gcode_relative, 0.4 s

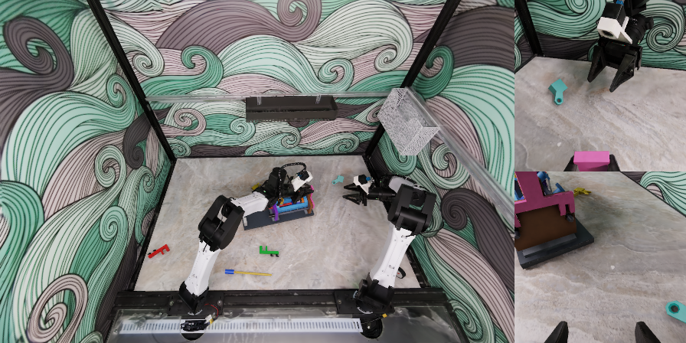R 434 -342 80, 32 88 -36, 94 -33 3, 49. L 403 -155 154, 20 -95 -25, -98 -21 0, 21. Camera -114 61 905, 64 1 -77, -1 -100 -2

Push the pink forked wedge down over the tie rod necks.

T1 G91 G1 X0.0 Y0.0 Z0.0 A0.0 B0.0 C0.0 S50.2
T2 G91 G1 X0.6 Y0.1 Z-0.4 A0.0 B0.0 C0.0 S0.0
